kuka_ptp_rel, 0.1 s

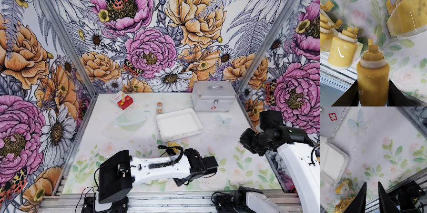R joints -11 62 61 -69 -4 35, 220 -335 192, 35 0 -94, -66 -71 -25, 25. L joints -76 113 89 -69 -11 -109, 116 -37 95, 18 8 -98, 54 -84 3, 48. Camera -62 58 798, 65 -1 -76, -1 -100 0

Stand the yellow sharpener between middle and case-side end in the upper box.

R: GRIP(25.0)
L: PTP_REL {A1 0.61, A2 -1.33, A3 1.72, A4 -1.72, A5 -0.50, A6 1.55}
L: GRIP(29.9)
